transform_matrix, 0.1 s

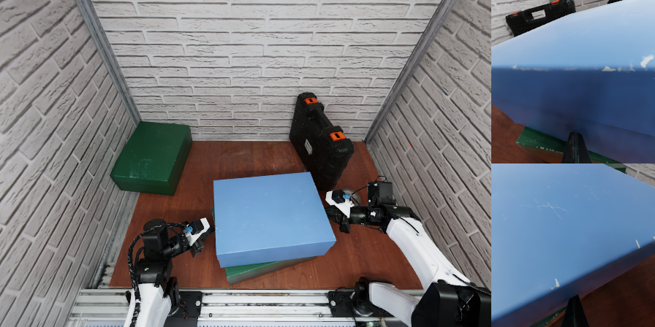R 239 -185 184, 31 83 -46, 94 -33 3, 0. L 189 170 168, 53 -82 -22, -85 -49 -19, 0. Camera -121 73 883, 63 -1 -78, 0 -100 1
right matrix: 0.126 0.942 0.311 0.239 0.446 -0.334 0.830 -0.185 0.886 0.034 -0.462 0.184; gripper: 0.000
left matrix: -0.050 -0.848 0.527 0.189 -0.292 -0.492 -0.820 0.170 0.955 -0.195 -0.223 0.168; gripper: 0.000

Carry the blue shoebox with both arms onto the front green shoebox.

right matrix: 0.146 0.968 0.205 0.219 0.332 -0.243 0.911 -0.168 0.932 -0.065 -0.357 0.183
left matrix: -0.120 -0.873 0.472 0.179 -0.260 -0.431 -0.864 0.161 0.958 -0.227 -0.175 0.173
